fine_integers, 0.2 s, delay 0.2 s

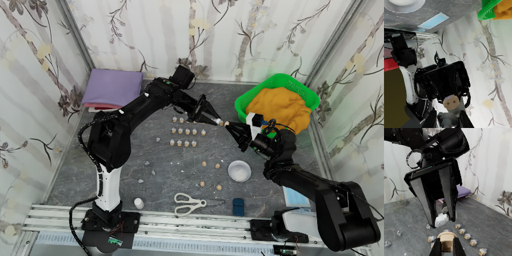R 296 -106 235, 50 86 6, 87 -50 -2, 13. L 317 -53 241, -30 -88 -36, 86 -42 31, 19. Camera -155 18 877, 56 1 -83, 5 -100 2
29650,-10598,23510,-15350,-8677,-16074,1280,31694,-5336,24072,18713,9091,-10131,1948

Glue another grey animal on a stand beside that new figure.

29302,-10396,24085,-14928,-8859,-16377,714,32015,-5461,24143,18684,8833,-9902,1392
